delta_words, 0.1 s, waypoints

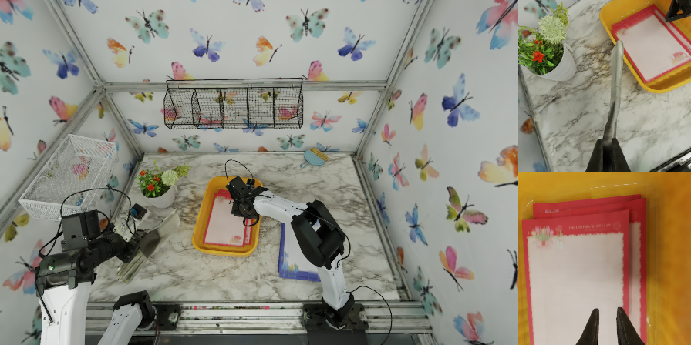R -69 828 480, -19 90 38, 97 24 -9, 19. L -355 648 296, 19 75 64, 84 22 -50, 9. Camera 901, -1 77 63, 100 1 0

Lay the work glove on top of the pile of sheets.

R right 3 up 47 near 5 tipright 1 open 1 L right 3 tipaway 0 close 9
